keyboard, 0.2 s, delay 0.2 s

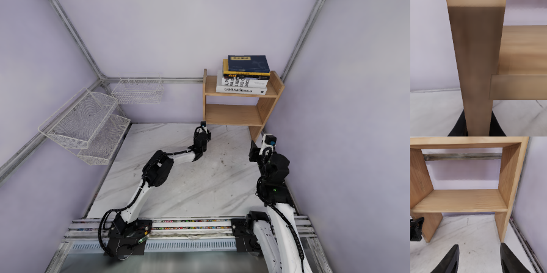R 255 492 365, 3 10 99, 100 1 -4, 45. L -3 654 617, 6 7 100, 100 1 -6, 14. Camera 795, 1 77 63, 100 -1 0

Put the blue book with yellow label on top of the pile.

L> d2 f1 s4 x14
